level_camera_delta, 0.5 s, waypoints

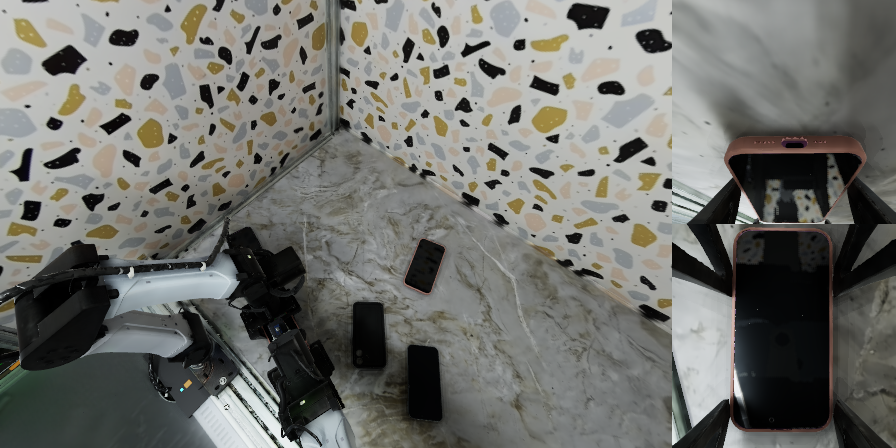R -83 743 92, -24 89 38, 85 0 53, 73. L -134 749 173, 15 97 -22, 84 -1 54, 73. Camera 769, 0 86 51, 100 0 0

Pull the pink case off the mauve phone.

R506531491493500497499 L500532495501503498487
